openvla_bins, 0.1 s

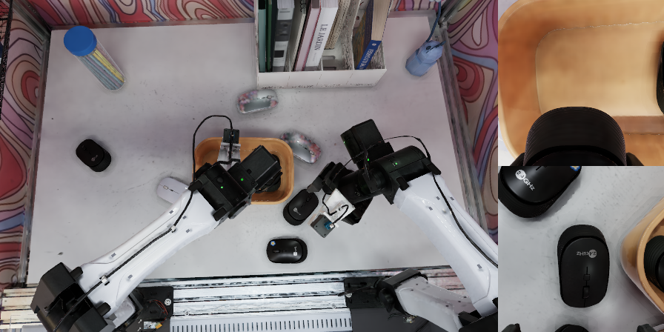R 167 76 726, -39 33 86, -70 -72 -4, 72. L -55 35 730, -13 -9 99, 99 8 13, 59. Camera 834, 0 -22 -97

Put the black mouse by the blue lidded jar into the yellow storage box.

128 128 128 128 128 128 197 128 128 128 128 128 128 53
